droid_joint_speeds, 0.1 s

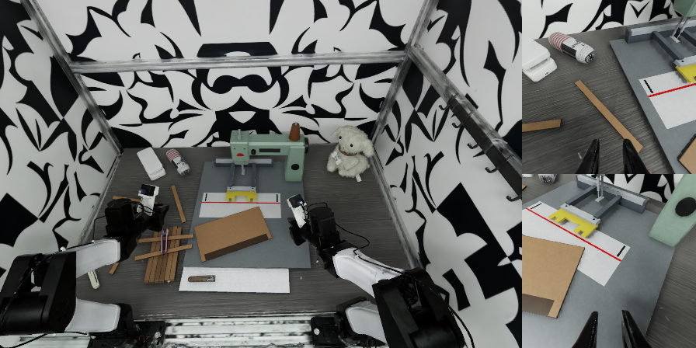R joints 17 70 20 16 -8 -9, 314 -179 101, 75 38 -54, 49 -87 7, 20. L joints 3 81 26 26 18 9, 371 265 100, 82 -28 -50, -32 -95 1, 19. Camera -132 -77 875, 64 0 -77, -2 -100 -2

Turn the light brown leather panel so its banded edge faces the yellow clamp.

[0.29, 0.10, 0.04, -0.02, -0.19, -0.11, 0.83, -0.07, 0.20, 0.20, -0.23, 0.41, 0.39, 0.83]
